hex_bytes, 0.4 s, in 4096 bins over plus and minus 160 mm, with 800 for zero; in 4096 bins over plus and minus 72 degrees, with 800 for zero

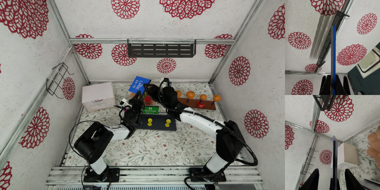R 29 587 533, -65 12 75, 38 91 18, 44. L -18 616 513, 16 -26 95, -38 -91 -18, 6. Camera 894, 0 78 63, 100 0 0

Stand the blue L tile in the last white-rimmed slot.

80A7FA8677FB8018008698027F8800806803802FFF
